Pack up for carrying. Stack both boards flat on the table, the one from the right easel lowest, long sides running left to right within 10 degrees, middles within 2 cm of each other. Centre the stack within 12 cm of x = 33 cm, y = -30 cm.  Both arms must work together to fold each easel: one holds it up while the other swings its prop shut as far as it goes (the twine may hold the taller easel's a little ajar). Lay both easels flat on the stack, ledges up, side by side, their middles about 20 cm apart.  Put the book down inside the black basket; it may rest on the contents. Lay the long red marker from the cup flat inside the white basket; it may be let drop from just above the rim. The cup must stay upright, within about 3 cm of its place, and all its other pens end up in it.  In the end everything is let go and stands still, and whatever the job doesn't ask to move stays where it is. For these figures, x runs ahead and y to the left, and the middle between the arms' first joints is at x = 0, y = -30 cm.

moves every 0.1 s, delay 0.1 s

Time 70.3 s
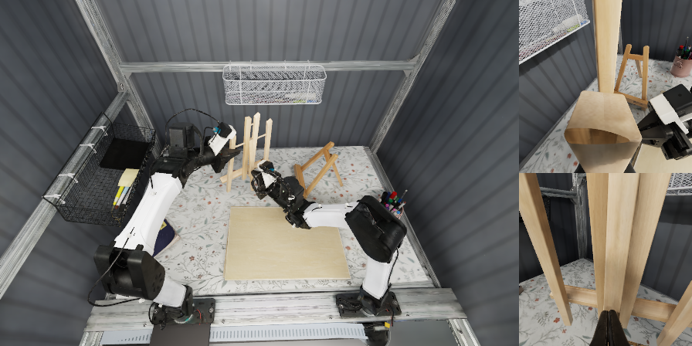C551 R494663386433502574574497567000 L483632382576535555553518417011

L502501498
L502501498
L502500498
L502500498
L502501498
L502501498
L502500498
L502500498
L502501498
L502500498
R511495485496501498500 L501500498
R521491469493501496500 L501500498
R539500468489505498500 L501501498
R550513473488510501500 L497502503501497502490
R558541489485515505514 L491500510504494504490
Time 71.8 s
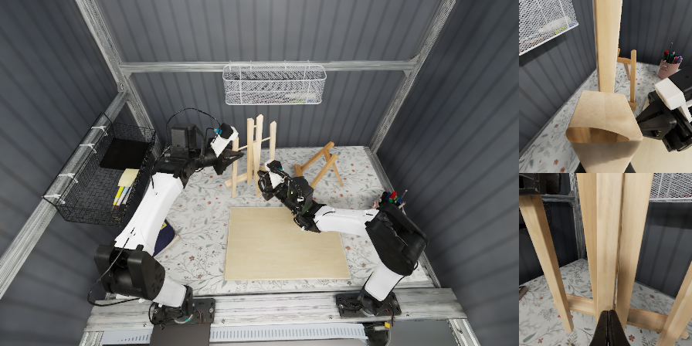C551 R502657380435503576576500565000 L486632379580534549548512413011

R566563501483520507512 L489500512505493504490
R572564509485523511537 L490499512505493504490
R573551509489525515528 L491499510505494504490
R570544509492525517519 L493498508504495503490
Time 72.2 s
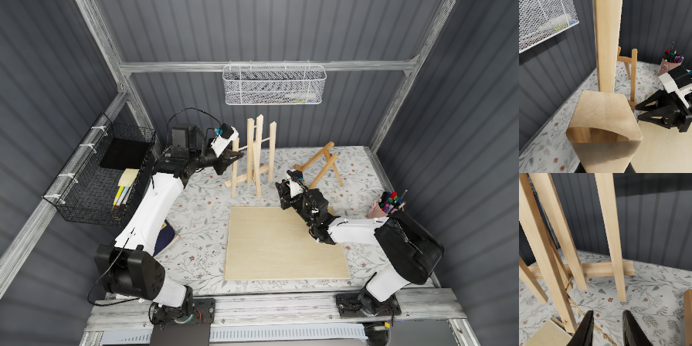C551 R522673380451512586587513547032 L485632380579535550549512414011

R570544508493525518506 L495497506504497502490
R565541507494523517500 L497497504503499501490
R561537505495522516500 L499497502
R551529503497518514500 L500497500
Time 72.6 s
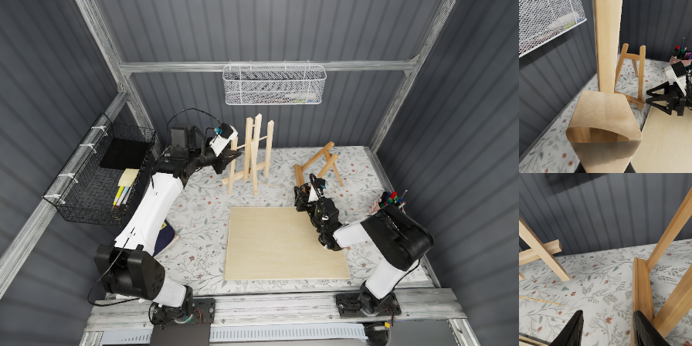C551 R544687384474515595593529521045 L484632381576536554552516416011

R546527502497516512500 L501498499
R529519499498510508500 L501498499
R516513495498505505500
R506508493499502503500
